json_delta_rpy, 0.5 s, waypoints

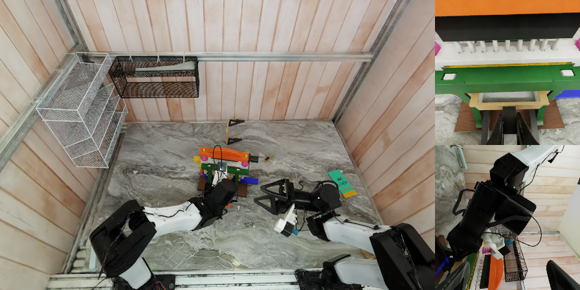R 211 -75 224, 11 99 10, -4 -10 99, 85. L 331 42 110, 85 -16 -50, -19 -98 0, 14. Camera -123 71 887, 63 -2 -78, -2 -100 0

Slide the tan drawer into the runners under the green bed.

{"right": {"position": {"x": -0.2, "y": 0.0, "z": 0.0}, "rotation": {"roll": 0.0, "pitch": 0.0, "yaw": 0.1}}, "left": {"position": {"x": 15.7, "y": -2.8, "z": 0.3}, "rotation": {"roll": 0.0, "pitch": 0.1, "yaw": 0.0}, "grip": 0.00}}
